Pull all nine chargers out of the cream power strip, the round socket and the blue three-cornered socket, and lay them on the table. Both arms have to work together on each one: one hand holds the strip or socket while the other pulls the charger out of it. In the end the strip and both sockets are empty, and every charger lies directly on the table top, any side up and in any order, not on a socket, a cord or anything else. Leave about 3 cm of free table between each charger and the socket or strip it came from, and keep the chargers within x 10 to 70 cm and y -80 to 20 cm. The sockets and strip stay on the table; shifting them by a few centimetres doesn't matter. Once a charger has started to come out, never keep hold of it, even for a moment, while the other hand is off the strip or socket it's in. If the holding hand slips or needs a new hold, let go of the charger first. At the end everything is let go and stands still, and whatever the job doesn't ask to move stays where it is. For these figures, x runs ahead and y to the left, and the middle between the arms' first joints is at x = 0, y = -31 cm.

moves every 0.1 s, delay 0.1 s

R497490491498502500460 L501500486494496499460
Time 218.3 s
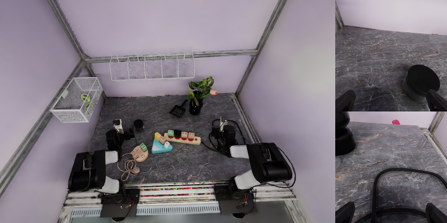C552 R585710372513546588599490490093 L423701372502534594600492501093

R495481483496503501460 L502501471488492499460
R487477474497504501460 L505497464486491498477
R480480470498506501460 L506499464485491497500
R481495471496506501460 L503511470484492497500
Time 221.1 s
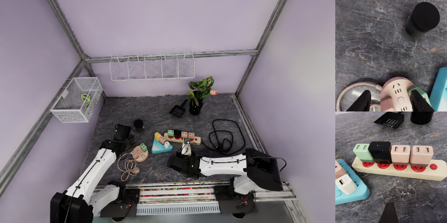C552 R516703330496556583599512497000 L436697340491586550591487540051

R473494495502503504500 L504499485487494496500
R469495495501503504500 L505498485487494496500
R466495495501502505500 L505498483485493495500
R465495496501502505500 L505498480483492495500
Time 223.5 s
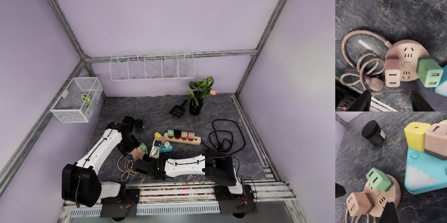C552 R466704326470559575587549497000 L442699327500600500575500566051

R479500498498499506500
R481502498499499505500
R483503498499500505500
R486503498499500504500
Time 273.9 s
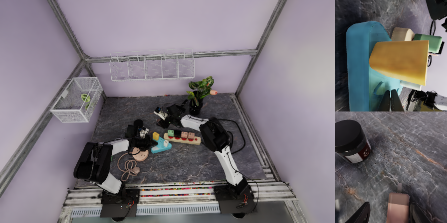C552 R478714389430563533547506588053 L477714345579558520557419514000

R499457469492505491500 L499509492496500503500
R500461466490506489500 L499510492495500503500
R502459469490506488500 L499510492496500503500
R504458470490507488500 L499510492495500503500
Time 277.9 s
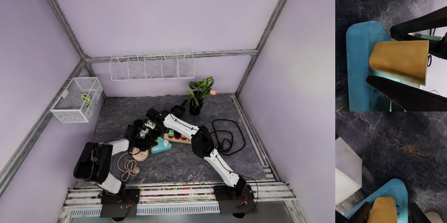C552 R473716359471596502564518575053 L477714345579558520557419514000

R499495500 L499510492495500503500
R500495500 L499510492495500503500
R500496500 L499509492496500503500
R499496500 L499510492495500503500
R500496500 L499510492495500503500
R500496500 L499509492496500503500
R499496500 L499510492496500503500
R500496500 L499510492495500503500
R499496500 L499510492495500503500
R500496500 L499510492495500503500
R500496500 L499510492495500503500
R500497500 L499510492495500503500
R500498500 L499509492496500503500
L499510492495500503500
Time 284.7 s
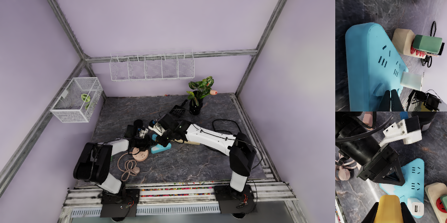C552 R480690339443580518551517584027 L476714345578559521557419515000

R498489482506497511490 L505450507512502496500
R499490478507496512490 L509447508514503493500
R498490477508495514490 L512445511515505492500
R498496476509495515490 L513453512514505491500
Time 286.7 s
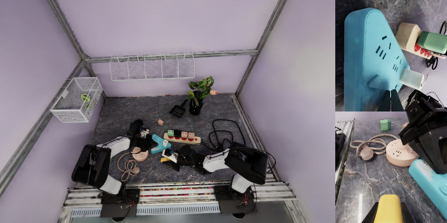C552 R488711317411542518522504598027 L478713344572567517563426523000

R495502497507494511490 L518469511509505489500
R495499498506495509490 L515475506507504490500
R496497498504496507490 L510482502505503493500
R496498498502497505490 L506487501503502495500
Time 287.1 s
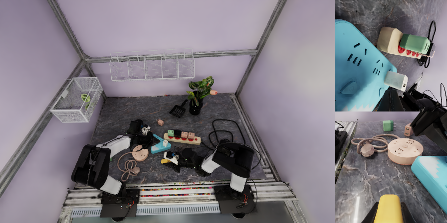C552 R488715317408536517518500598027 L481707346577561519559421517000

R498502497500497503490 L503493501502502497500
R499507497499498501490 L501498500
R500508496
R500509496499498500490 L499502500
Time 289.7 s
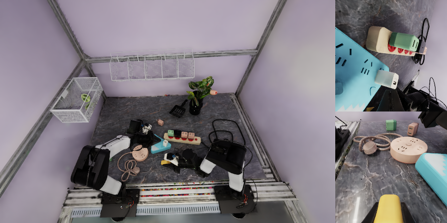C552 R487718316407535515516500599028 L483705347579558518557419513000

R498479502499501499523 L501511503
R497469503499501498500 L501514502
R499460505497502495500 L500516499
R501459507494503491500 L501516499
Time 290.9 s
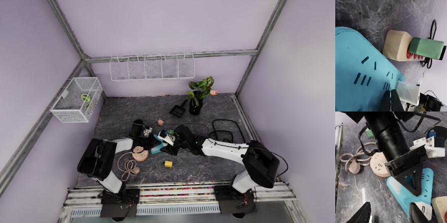C552 R487694333421559518530511595051 L482715348579559519557419514000

R523513515481508469500 L495514492495498503500
R522512512482508470500 L496513492495498503500
R522511510482507471500 L496513491496499503500
R522513508483507472500 L496513492496499503500
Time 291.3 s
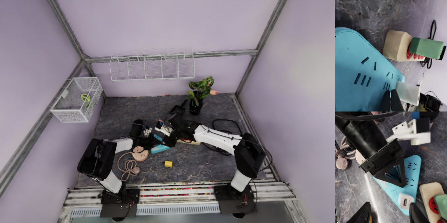C552 R488694342438578513540517590051 L482715348579559519557419513000

R521514507483508473500 L496513492496499503500
R517516503485508475500 L496513492496499503500
R513517502487507478500 L496513492496499503500
R511521497489506482500 L496512491496499502500
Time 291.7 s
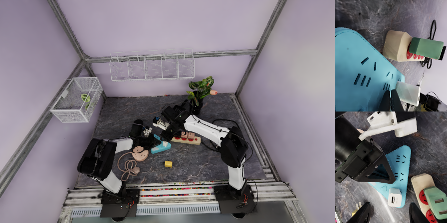C552 R488696348455589506549519585051 L482715348579559519557419513000

R509524493491505485500 L496512491495499502500
R507523491494504490500 L496511492495499503500
R504518494497503494500 L496511492494499503500
R501515494498501496500 L496511492494499503500
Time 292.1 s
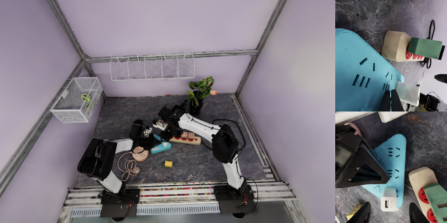C552 R489703349465594501555519581051 L483715348579558520556418512000

R501517492499500496500 L496511492494499503500
R501520491498500496500 L496511492494499503500
R502522490498500496500 L496511492494499503500
R501521491498500496500 L496511492494499503500
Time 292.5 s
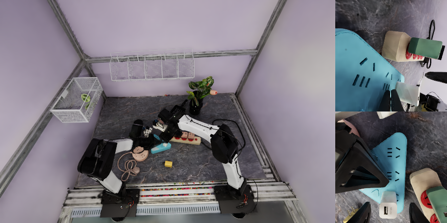C552 R489706348465594502556520581051 L483715348579558520556418512000

R501519492499500496500 L496511492494499503500
R501517493499500496500 L496511492494499503500
R503515492498500496500 L496511492494499503500
R504515492498500495500 L496511492494499503500
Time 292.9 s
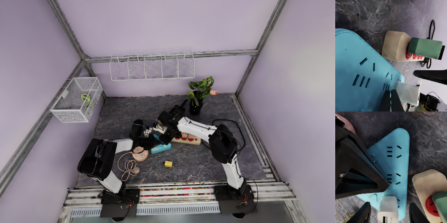C552 R488710348465594502556520581051 L483715348579558520556418512000

R505516491497500495500 L496511492494499503500
R506516490497500494500 L496511492494499503500
R506514490497500495500 L496511492494499503500
R505511490497500495500 L496511492494499503500
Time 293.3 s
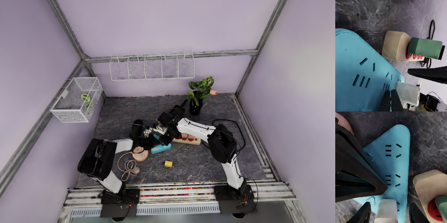C552 R489712347465594501556520580051 L483715348579558520556418512000

R505508491498500495500 L496511492494499503500
R504507492498500495500 L496511492494499503500
R504507492498500495500 L496511492494499503500
R505507492498500495500 L496511492494499503500
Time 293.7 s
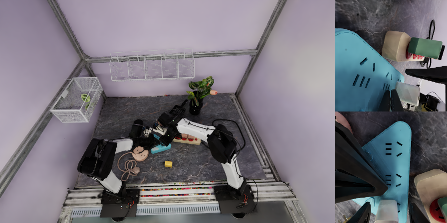C552 R489713347466594501556520580051 L483715348579558520556418512000

R505506493498500496500 L496511492494499503500
R505504495498500497500 L496511492494499503500
R504503497 L496511492494499503500
R503502498 L496511492494499503500
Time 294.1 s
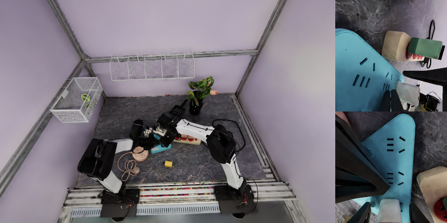C552 R489714345468595500557519580051 L483715348579558520556418512000

R502502499 L496511492494499503500
L496511492494499503500
L496511492494499503500
L496511492494499503500
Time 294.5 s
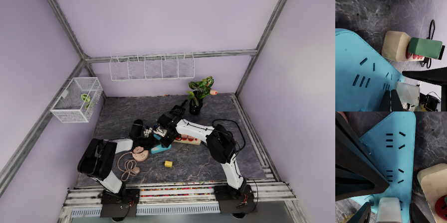C552 R490715345469595499557519580051 L483715348579558520556418512000

R500499500500500500460 L489524487490496508500
R500499500500500500460 L481536481485494514500
R500499500500500500466 L481537481485494514500
R500499500500500500476 L479540478484494516500
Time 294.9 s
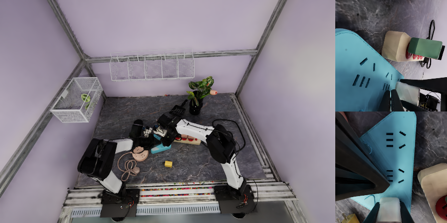C552 R490715345469595499557519580025 L483715348579558520556418512000

R500499500500500500476 L477544476482493517500
R494487507504500504476 L477544476482493517500
R488474513507500508490 L477543476482494517500
R482462519511500512490 L477543476482494517500
R482461520511500512490 L477543476482494517500
R483450521511501513490 L477543476483494517500
R483440523512501513490 L477543476483494517500
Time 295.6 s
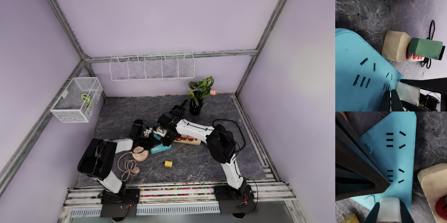C552 R490715345469595499557519580025 L483715348579558520556418513000

R483440522512500513490 L477543476483494517500
R484443520511500512490 L481536480486495514500
R486449519510500512490 L484531483488495512500
R486455517509500511490 L486527486490496510500
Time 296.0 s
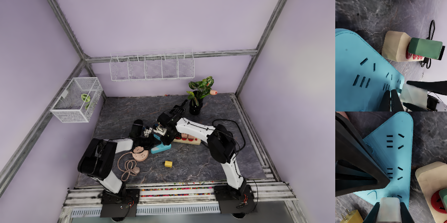C552 R490712345470596499558519580025 L483715348579558520556418512000

R487459516509500511490 L488524488491497509500
R492467511506499508490 L489521490492497508500
R496473507505499506490 L490520490493497507500
R496474507505499506490 L491518492494498507500
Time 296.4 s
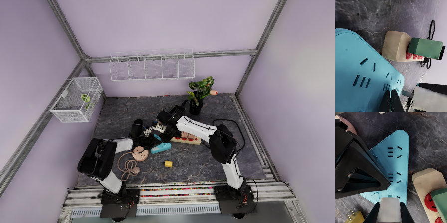C552 R488708348467594502557518580025 L483715348579558520556418512000

R495474507505499506490 L493515493495498506500
R495474507505499506490 L494513494495498505500
R495474507505499506490 L495510495496499504500
R495474507505499506490 L495510496497499504500
R495476506504499506490 L495510496496499504500
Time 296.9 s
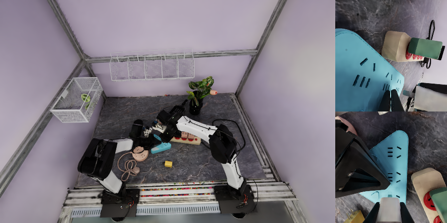C552 R488706348467594503557518580025 L483715348579557520556418512000

R496482504503499505490 L495510496496499504500
R498491501 L495510495496499504500
L495510495496499504500
R499504499 L495510496496499504500
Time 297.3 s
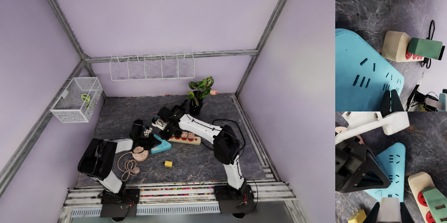C552 R487700350462592507556517581025 L483715348579557520556418512000

R499504499 L495510496496499504500
R499504499 L495510496496499504500
R500504500 L495510496496499504500
R500504500 L495510496497499504500
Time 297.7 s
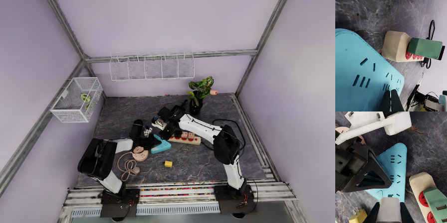C552 R487700349461592506555518581025 L483715348579557520556418512000

R500504500 L495510496497499504500
R500504500 L495510495496499504500
R500504500 L495510496496499504500
R500504500 L495510496496499504500
R505487497504499505490 L499486501503500500500
R509469495509497512490 L503461506509501496500
R520472489510495513490 L503447507512501496500
R524473488512494515490 L505435509515501495500
R515482493510495512490 L506441512515502494500
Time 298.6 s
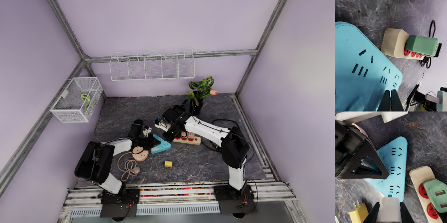C552 R493697346455589509552518583025 L482712346578559521558419513000

R514496490509494510490 L507449512512502494500
R513502487508493509490 L507457509510502495500
R518505480508492509490 L506464509508502495500
R516499480510492511490 L507464512508502495500
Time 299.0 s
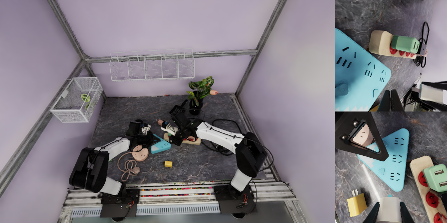C552 R501699341449585511547517586025 L481705347578558523558419511000

R509495481511492513490 L513458513511507497500
R505495481511491513490 L519451513514511500500
R501497483510491513490 L532452514518516501500
R498499484510492512490 L541458514520518502500
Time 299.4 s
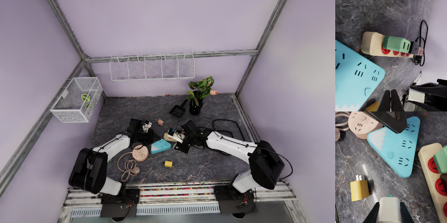C552 R507701333441580512539515591025 L484699349577560521560420505000

R496497489508493510490 L534469511517515501500
R495497489508493510490 L534475509516516502500
R495496488508492511490 L536476509517517502500
R496500484508492511490 L540475511519521503500
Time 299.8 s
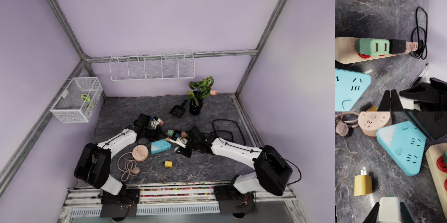C552 R508704329434574513533513593025 L495697349576563514565425489000

R495500483508491512490 L542476509520523503500
R494500486509491512490 L537477508520524503500
R493499487509490512490 L532479508520524503500
R493499488510490513490 L529479507519524504500
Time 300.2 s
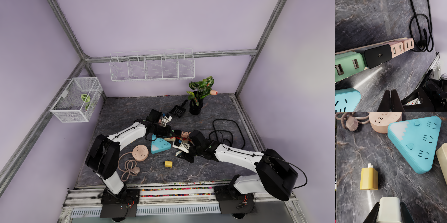C552 R510708323428569512526511596025 L506697350572569505566433466000

R493499488510490513490 L528480506519525504500
R493499489510491513490 L526480505519525504500
R492497491511491514490 L524480505519525504500
R492497494511491514490 L521481504519525504500
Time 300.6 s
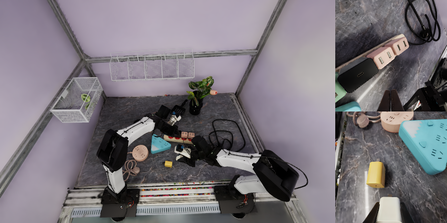C552 R510711319422562509518508598025 L514698351565576498562445444000

R493500495510492513490 L520481505518526503500
R494505496509493510490 L519481504518526503500
R496508498508494509490 L519481505518526503500
R498511499505496506490 L518482504518526504500
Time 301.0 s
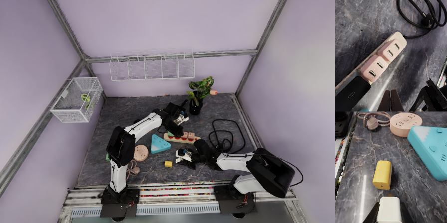C552 R509714316416554507510502599025 L519698352557582494550459424000

R500514500503498503490 L518482504517526504500
R500509499501498502490 L517483504517525504500
R500505498501499501490 L516484504516525504500
L516484503516525504500
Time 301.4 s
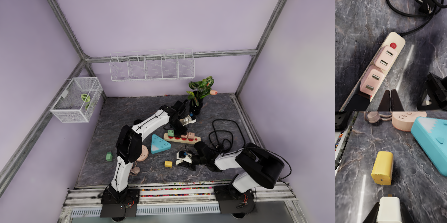C552 R510719316415553506509502600025 L523698353546588492533475409000

R500500498 L517484504516525504500
R500501498 L518485503516525504500
R500501497 L518485503515524504500
R500501497 L518487503514523503500
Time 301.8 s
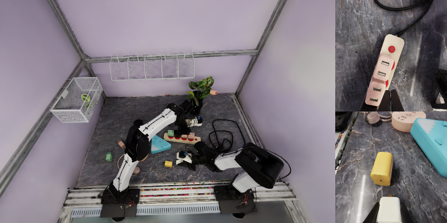C552 R510719316415552507509501600025 L528699354536593495512490401000

R500501497 L517487504513521502500
L513487503510516500500
L511487502507513498500
L511488501505510496500
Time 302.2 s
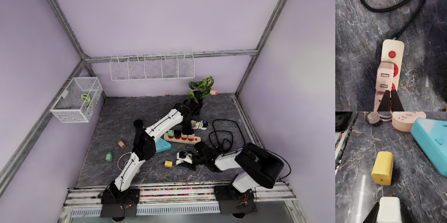C552 R510719316415552507509501600025 L531700354528596498494500400000

L513488502505509495500
L515489502505509495500
L517489502505509494500
L517488502504507493500
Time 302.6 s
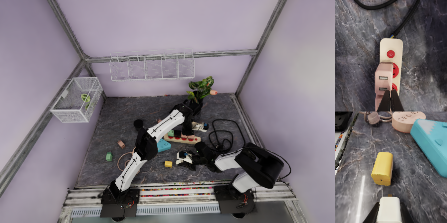C552 R510719316415552507509500600025 L532702354525597498486502401000

L514486501503505493500
L513483502503503493500
L512481503503502492500
L512481503502502492500
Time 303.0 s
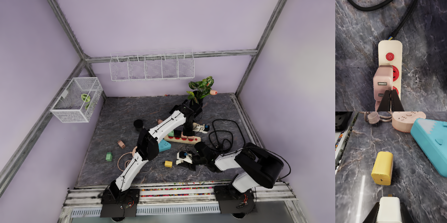C552 R510719316415552507509501600025 L532704354524597499482503402000

L512482502502502492500
L512482502502502492500
L511485501501502493500
L509487500501501494500
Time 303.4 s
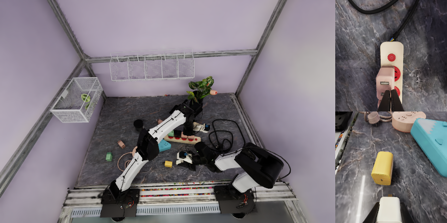C552 R510719316415552507509501600025 L533702354525597500481504402000

L507490500500501495500
L503496498
L502496499
L501497501
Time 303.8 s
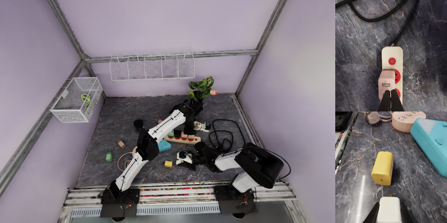C552 R510719316415552507509501600025 L535700354529596499480505402000

L500497501
L500497501
L500497501
L499498501
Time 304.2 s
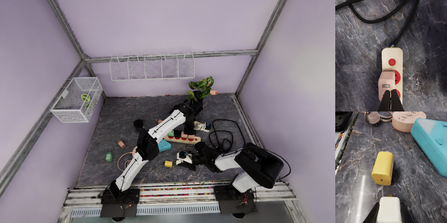C552 R510719316415552507508501600025 L535700354530595499480505402000

L499498501
L499498501
L499498500
L499498500
L499498500
L499498500
L499498500
L499498500
R499495501500500500519 L499498500501500500540
R498489503501500501519 L500498500501500500540
R500479502500500500518 L500499500501500500535
R500467502500500499500 L500500501501500500511
R507459505503501497500 L500500501500500500506
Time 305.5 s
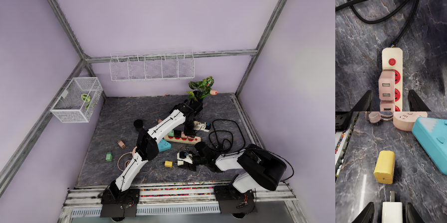C552 R510717315415553506508502600043 L535699354530595499480505402047

R516460506504502494500
R532477507506504489500
R542492509507505486500
R545502514509506484500
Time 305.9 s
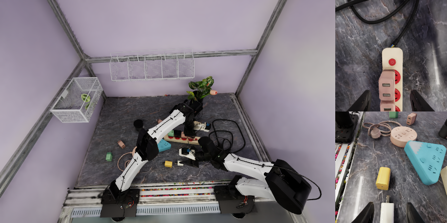C552 R514704317416552511509494599043 L535699354530595499480506402050

R542503517512506483500
R537500521515505483500 L500502500
R533496525517505484500 L499504499
R530494528518506484500 L499505499
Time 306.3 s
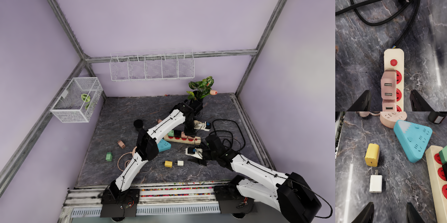C552 R526705321425562521513483598043 L536698354531595500480507402050

R528494529519507483500 L499505499
R525493528519507483500 L499505499
R524491530520508483500 L499505499
R522489530520508483500 L499505499
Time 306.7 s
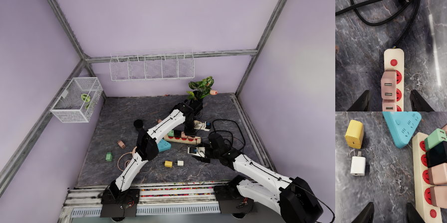C552 R533706327436569534514467593043 L536698354531595500480507402050

R520488531521509483500 L499505499
R518485530521509484500 L499505499
R515483530522508485500 L499504499
R513481530522509486500 L500502500
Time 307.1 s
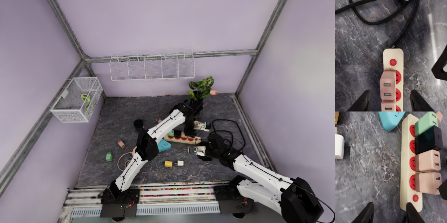C552 R538707333450572547511451587043 L536699354531595500480506402050

R511479530523509486500
R510480528522509487500
R511481528522509487500
R512482527521509487500
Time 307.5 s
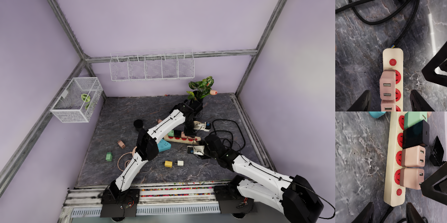C552 R539704338461569561507436576043 L535699354531595500480506402050

R512484526521509487500
R512486525520509488500
R512488524519509489500
R511487524519509490500
